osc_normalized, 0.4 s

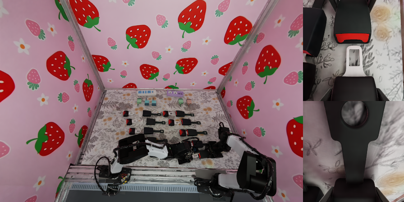R 188 -288 22, -7 29 -95, -97 -24 0, 47. L 153 -157 20, 16 -66 -73, -97 -24 0, 53. Camera -108 49 903, 62 9 -78, 13 -99 -1

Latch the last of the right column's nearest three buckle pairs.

[0.000, 0.000, 0.000, 0.000, 0.000, 0.000, 0.27, 0.027, -0.114, -0.040, 0.000, 0.000, 0.000, 0.16]
